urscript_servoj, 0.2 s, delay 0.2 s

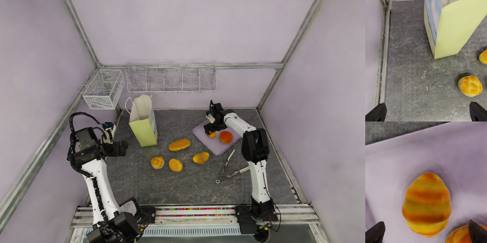R joints 17 131 111 -52 -2 -7, 494 -148 62, 27 12 -95, 40 -92 0, 97. L joints 31 62 68 -60 22 26, 265 387 266, 66 -4 -75, -6 -100 0, 96. Camera -114 68 900, 64 -1 -77, -2 -100 0
servoj([0.2905, 2.2943, 1.9328, -0.9070, -0.0366, -0.1213]) # right
rq_move(1) # right
servoj([0.5343, 1.0755, 1.1944, -1.0390, 0.3827, 0.4571]) # left
rq_move(3) # left

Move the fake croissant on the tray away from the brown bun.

servoj([0.2978, 2.3819, 1.9111, -0.8061, -0.0176, -0.0507]) # right
rq_move(0) # right
servoj([0.5343, 1.0755, 1.1944, -1.0390, 0.3814, 0.4571]) # left
rq_move(0) # left
